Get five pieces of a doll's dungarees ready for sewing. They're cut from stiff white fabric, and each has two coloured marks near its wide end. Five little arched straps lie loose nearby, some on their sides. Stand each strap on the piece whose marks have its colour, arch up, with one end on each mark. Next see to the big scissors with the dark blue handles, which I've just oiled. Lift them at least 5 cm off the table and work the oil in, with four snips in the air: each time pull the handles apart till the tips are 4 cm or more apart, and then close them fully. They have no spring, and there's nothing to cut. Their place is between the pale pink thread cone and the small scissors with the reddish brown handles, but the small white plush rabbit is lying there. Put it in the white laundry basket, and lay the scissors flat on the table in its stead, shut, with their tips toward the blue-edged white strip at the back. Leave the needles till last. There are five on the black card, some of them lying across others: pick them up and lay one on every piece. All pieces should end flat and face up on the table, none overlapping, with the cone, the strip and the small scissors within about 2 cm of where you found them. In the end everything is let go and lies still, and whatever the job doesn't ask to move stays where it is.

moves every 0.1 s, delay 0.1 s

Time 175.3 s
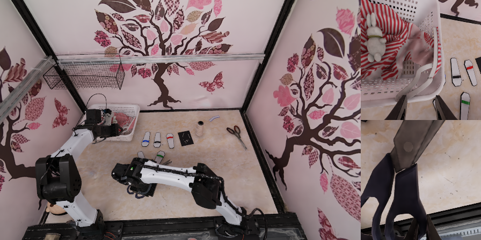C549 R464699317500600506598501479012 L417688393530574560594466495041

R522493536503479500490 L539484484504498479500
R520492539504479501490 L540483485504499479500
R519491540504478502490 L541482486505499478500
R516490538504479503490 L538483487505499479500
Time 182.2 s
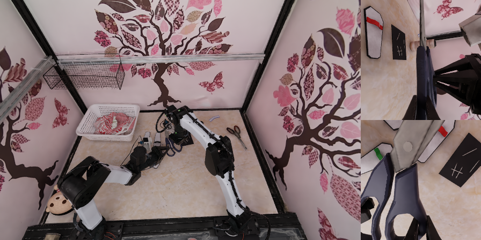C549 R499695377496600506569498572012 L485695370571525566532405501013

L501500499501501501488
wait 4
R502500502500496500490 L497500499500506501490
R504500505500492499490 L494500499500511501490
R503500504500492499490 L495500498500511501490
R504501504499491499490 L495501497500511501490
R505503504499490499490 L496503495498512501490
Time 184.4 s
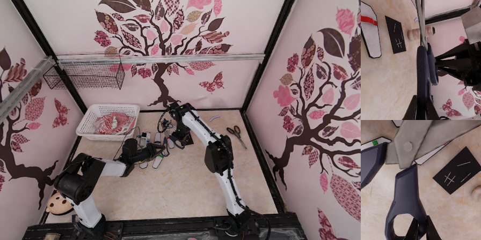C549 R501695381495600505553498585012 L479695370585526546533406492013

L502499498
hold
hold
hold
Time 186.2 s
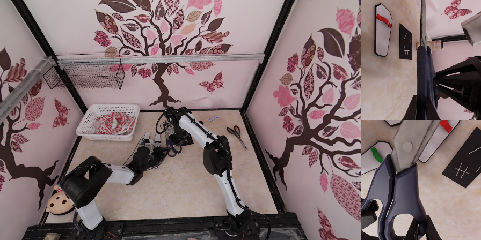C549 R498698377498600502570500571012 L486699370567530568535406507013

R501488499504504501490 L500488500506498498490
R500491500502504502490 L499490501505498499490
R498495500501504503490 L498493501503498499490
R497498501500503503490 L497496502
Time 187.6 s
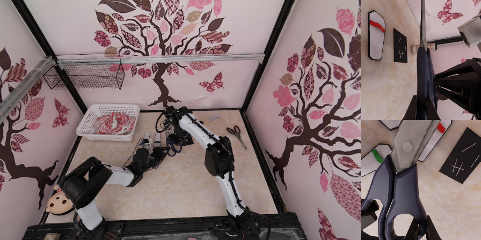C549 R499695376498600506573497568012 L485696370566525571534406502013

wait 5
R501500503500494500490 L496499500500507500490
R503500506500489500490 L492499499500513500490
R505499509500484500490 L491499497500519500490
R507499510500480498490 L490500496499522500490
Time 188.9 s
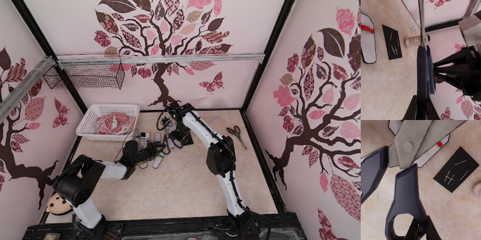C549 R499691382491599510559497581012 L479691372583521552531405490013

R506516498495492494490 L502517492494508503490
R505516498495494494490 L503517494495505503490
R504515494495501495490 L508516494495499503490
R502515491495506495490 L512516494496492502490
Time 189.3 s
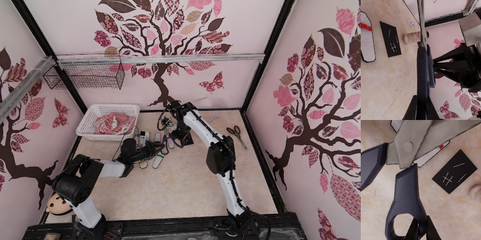C549 R500692382492599508556498583012 L479691371584522549530405490013

R502514492496507495490 L510515496496491502490
R501514491496509495490 L509515496496489502490
R499511491498509495490 L509513496498489502490
R498509491499510495490 L509512496499488502490
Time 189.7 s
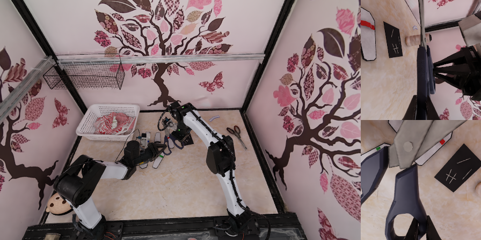C549 R500693380492600506563501578012 L482693371578523557531405497013

R498508491499510495490 L509510497499487502490
R499505492500510495490 L509507498501488502490
R499503492501510495490 L509506498501488502490
R500502494502507495490 L507505498502491502490
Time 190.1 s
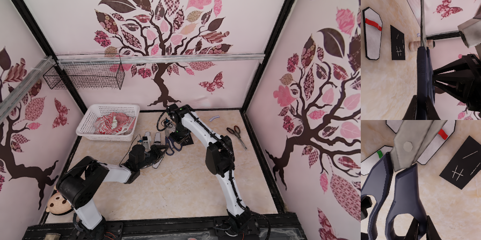C549 R498695378492600504571503571012 L484694371570525567531405503013

R502501496502505495490 L505504498502495502490
R504500498503502495490 L504503498503498502490
R504500498502501495490 L503503498502499502490
R504500498502501495490 L503503498502499502490
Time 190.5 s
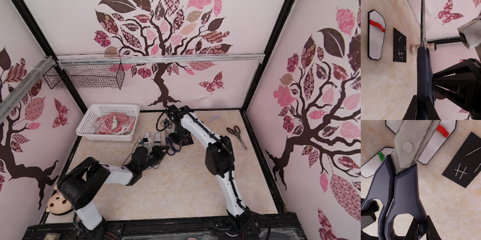C549 R498696377492600504572503569012 L485695370567526570532405505013

R504499499502501495490 L503503498502500502490
R504499499502501495490 L503502498
R504499499502501495490 L503502498
R503500499502501496490 L502502499
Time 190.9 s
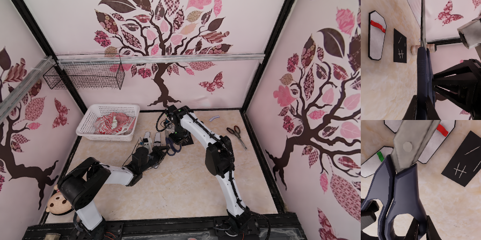C549 R498695377495600505573501568012 L485695370566525571532405504013

R503500500501501497490 L502502499
R502501500 L501502499
R502502500 L501502499
R501502500 L501502499
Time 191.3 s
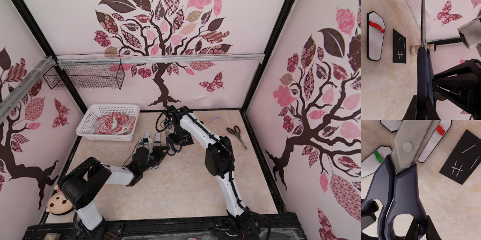C549 R498695377497600506574498568012 L485695370566525571532405503013

L501502499
L501502499
L501502499
L501502499
L501502499
L501502499
L501502499
L501502499
L501502499
L501502499
L501502499
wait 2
R503501503500494500490 L496502499500506501490
R505501506500489500490 L491501498500512501490
R506501509500485500490 L488501498500518501490
R506500511500482500490 L485501498500521501490
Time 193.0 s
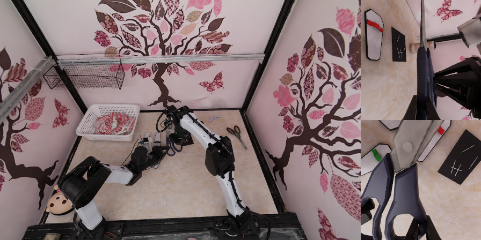C549 R500695378497600506570497572012 L484695370572525565533406499013

R506501511499481500490 L486501497499521501490
R506502511499480500490 L487502498498522501490
R505503506498485499490 L491502498497515501490
R503503502498490499490 L496503497497510500490
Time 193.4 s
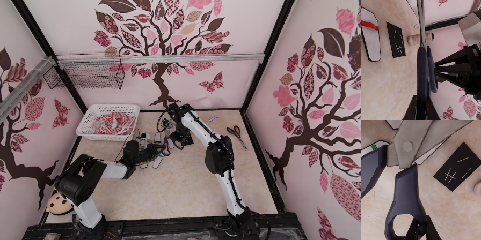C549 R501694381496600507557497582012 L479694371583524550533406491013

R502503501498494500490 L498503496497504500490
R501503501498497500490 L498502498497502500490
R497503499499503501490 L502501499498494500490
R494503496499509502490 L506501500498488499490
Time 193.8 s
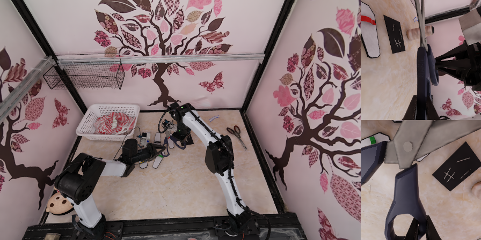C549 R502695381498600505554497584012 L480695370585525546533406492013

R495502496500509502490 L505500501499488499490
R493502494500511502490 L505500500499485499490
R491499494501511503490 L504497501500485498490
R491496495502512503490 L505494502501483498490
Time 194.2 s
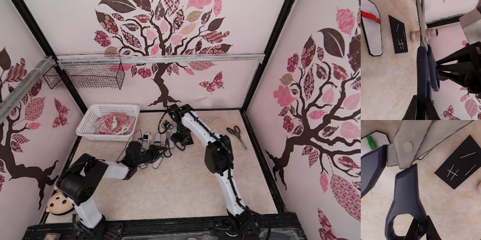C549 R502697379500600503561498579012 L483697369579528554535406497013

R490494495503513504490 L504491503502483497490
R490491496503513504490 L504489504502483497490
R490490496504513504490 L504487504503483496490
R491488498505511505490 L502486505504486496490
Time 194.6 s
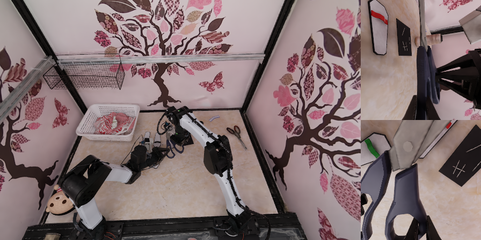C549 R500699377501600502568498573012 L485699369571530564537407503013

R493488499505508505490 L500486504504490496490
R495487501505505504490 L498485504504493496490
R496487502504503504490 L497485504504495495490
R497487502504503504490 L498485503504496495490
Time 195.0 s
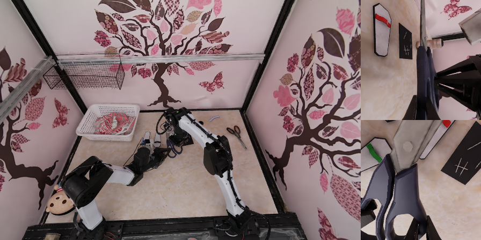C549 R499699376500600502572498570012 L486699369567530567537407505013

R497487502504502504490 L498485503504496495490
R497487502503502504490 L498486503503496495490
R497489502503502504490 L497488503503497495490
R497493502502502504490 L496491503501497496490
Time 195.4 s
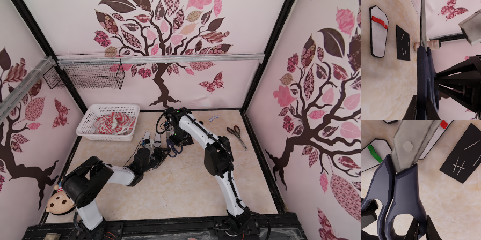C549 R499697376500600505572497569012 L486697369567527569536407502013

R497495502501501503490 L496493502500498497490
R496498502 L497495502499498498490
R496500501 L497497502
R496500501 L498498502
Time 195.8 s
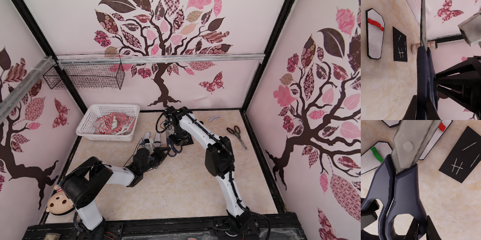C549 R499696376499600506573497569012 L486696369567525570534406501013

R497500502 L498498502
R497500502 L498499502
R497500502 L499499502
R498501502
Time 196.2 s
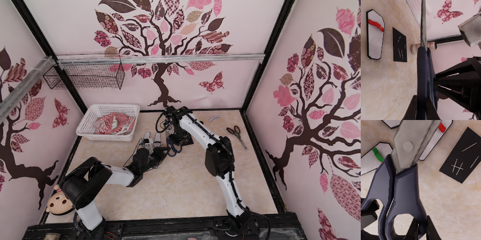C549 R499695376498600506573497569012 L486695370566525571534406501013

R499502501
R499503501 L500502501
R498503501 L500502501
R499503501 L500502501
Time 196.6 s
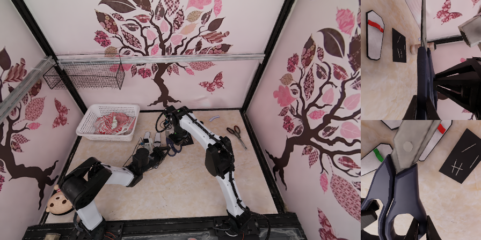C549 R499695376498600506573497569012 L486695370566525571533406502013

R499503501 L501502501
R499503501 L501502500
R499503500 L501502500
R499503500 L501502500
R499504500 L500502500
R502503503499495500490 L496502500499507501490
R504503506499490500490 L491502500500513501490
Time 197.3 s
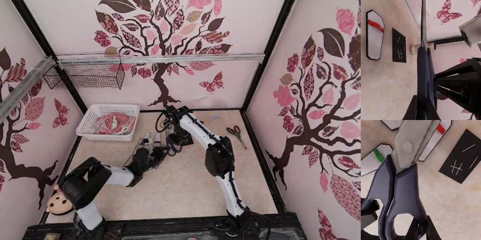C549 R499695376497600506573498569012 L486695370566525570533406502013

R506502509500485500490 L490502497500519501490
R509501508500481498490 L490501495500522501490
R513501507499479496490 L491501494500524502490
R514502507499478495490 L492502493500525502490
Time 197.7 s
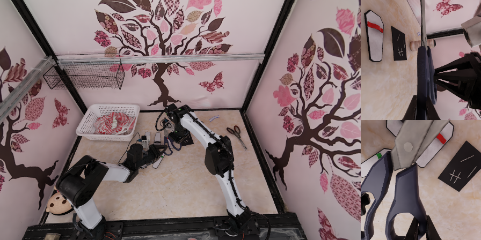C549 R498694380492599508565499576012 L480694372577525559532405498013

R514504501498483494490 L497504491500520502490
R514506496497487493490 L502506489500515501490
R514508492496491492490 L505507489500510501490
R513508493497493492490 L505507491501507501490
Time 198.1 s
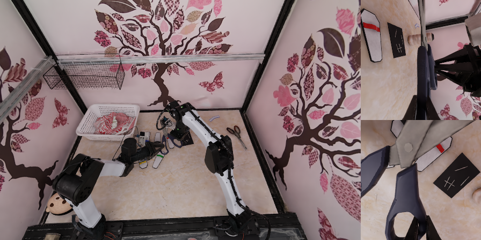C549 R498693383490599508557499582012 L478694372583525550531405495013

R510508490497499493490 L509507492501500501490
R508508487497505493490 L514507492501493501490
R509508488497506493490 L512507493501493501490
R507507487497508494490 L512506493502491501490
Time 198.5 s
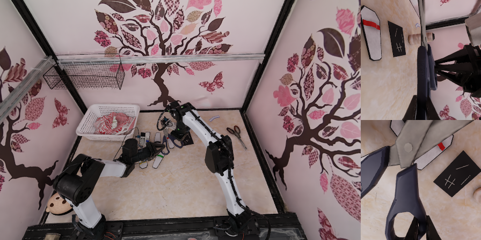C549 R499695382491599505559501581012 L480695371580526553532405499013

R505503488499509494490 L511502495504490501490
R504502488500510494490 L511501495505489502490
R503500488500511495490 L511500496505489502490
R503497488501511495490 L510497496506489502490
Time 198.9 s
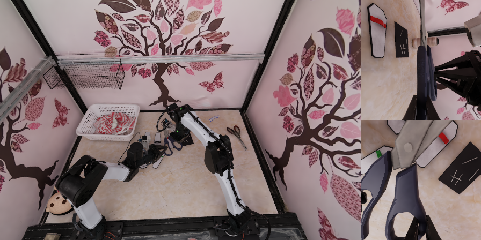C549 R498697379492600503566503575012 L483697371573528562532405506013

R504495489502511495490 L511496496507489501490
R505494490502508495490 L509495496508492501490
R507493492503505495490 L507494496508496501490
R508492494503503496490 L505493497508500502490
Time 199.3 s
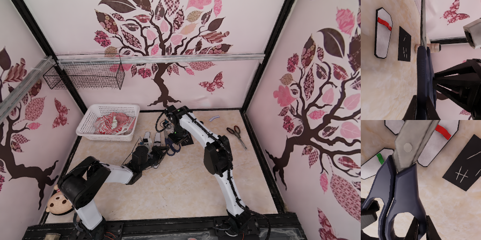C549 R497697378493600503571503570012 L484697371566529569532406510013

R507493495503503496490 L505493497508501502490
R506493495503503496490 L504493497508501501490
R506493495503503496490 L504493497508501501490
R506493496502503496490 L504494497507501501490
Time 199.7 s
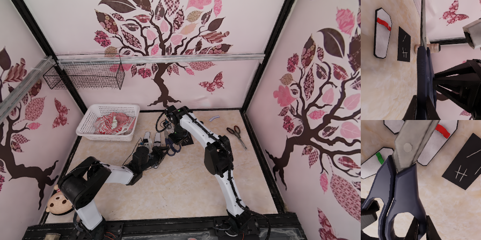C549 R497697377494600505572501570012 L485697370566528570531405508013

R505496497501503497490 L503496499506501502490
R503500497500502498490 L501499499504501502490
R503502497 L501500499503501502490
R502502497 L501501498502501502490
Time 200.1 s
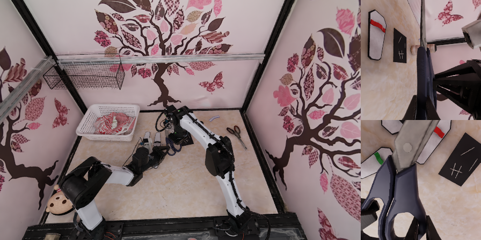C549 R498695377496600507573498568012 L485695370566525571531405504013

R502502498
R502502498
R502502499
R502501499
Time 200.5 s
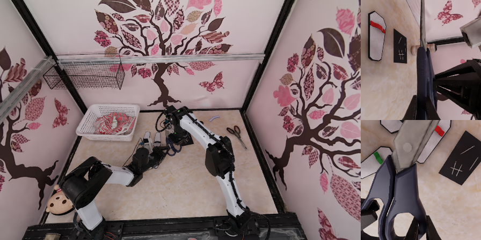C549 R498695377497600507574498568012 L485696370566525571533406503013

hold
hold
L500500500499500500538
L500500500499500500538
L499501500498500499529
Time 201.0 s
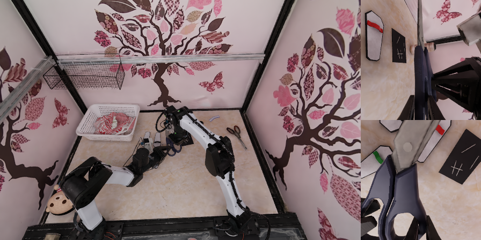C549 R498695376497600506574498567012 L488694369569522569534406497048

L491506506495496499500
L490508506494495499500
L490508506494495500500
L492508505494496500500
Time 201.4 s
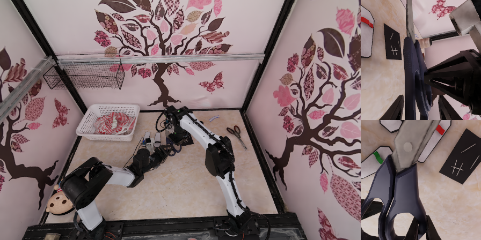C549 R498695376497600506574498567012 L488694369569522569533406497050

L494506503495497500500
L497503502497498500500
R501501501 L497499500
R501501501 L497495498
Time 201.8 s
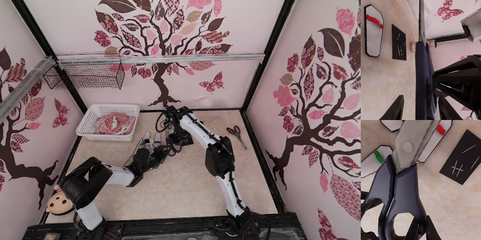C549 R498695376497600506573498568012 L487696369568526569533406503050

R501501501 L497493498
R501501501 L496493497
R502501502 L493494494
R502501502 L490496490
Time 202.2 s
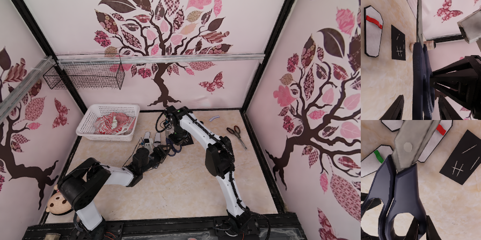C549 R498695376497600506573498569012 L486694369567525569533405503050

R511497505501501500490 L484496484
R520494508503501500490 L481494479
R533489511506502500490 L479493477
R541481514509503501490 L480493477
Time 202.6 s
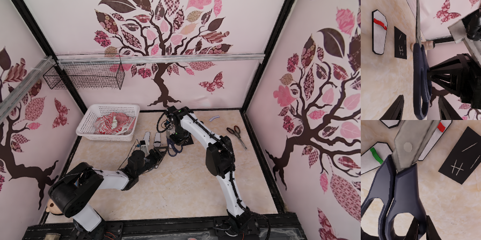C549 R503698377498600504573499568012 L480692364566525570532405503050

R537472516512503502490 L485496481
R536467519515502503490 L495503493502504504500
R537471518514501503490 L505509502502507507500
R534478515512501502490 L509511507503508508500
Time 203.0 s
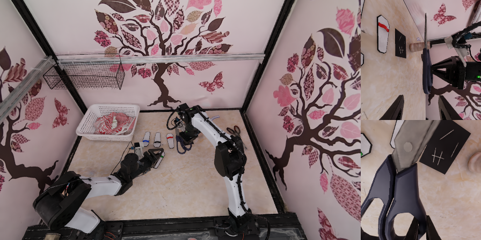C549 R515693380497599511575495566012 L476690361566524571533406502050

R538482516509501501490 L513510511505511511500
R539483516508501501490 L516508512507514513500
R535484514507501501490 L515507511508514513500
R537484512506501501490 L515510510508515514500
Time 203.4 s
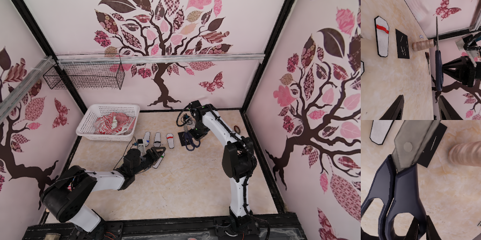C549 R528691383497599514577493563012 L479692366569528566541409495050

R538484512505501501490 L515513509508516515500
R534485510505500502490 L514513509507515514500
R537486509504500502490 L514512509508515514500
R538486508504500502490 L515513509508516515500
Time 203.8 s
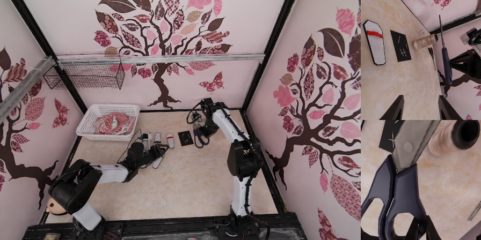C549 R540690387498599514578493562012 L483694370573532560551415484050

R533487507504500502490 L514513508507515514500
R536487506504500501490 L514514509507515515500
R537487507504500502490 L513515509507516515500
R533487506504500502490 L512515508506515514500
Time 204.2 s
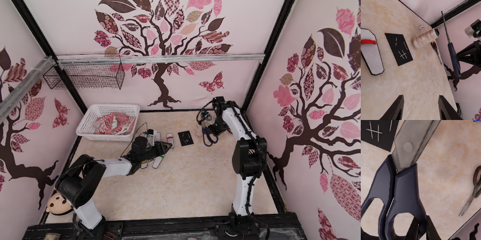C549 R552690389498599514579493560012 L486696375575537554558424472050

R535490508504500502490 L512516509507515515500
R536493510503500501490 L513517508507516516500
R531494511503500502490 L512517508506515514500
R530505513500500501490 L512518508506515514500
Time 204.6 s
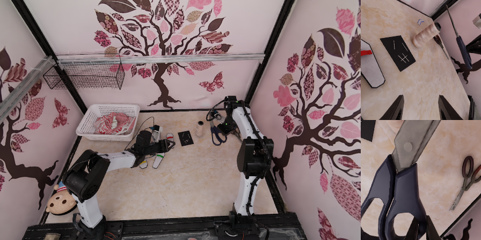C549 R564689390498599516581492558012 L490697380576543548563434460050

R528520514497500501490 L511519508506516515500
R522526512495500501490 L511518507506514514500
R515534510493501502490 L511517508506515514500
R509536511493501501490 L511518508506516515500
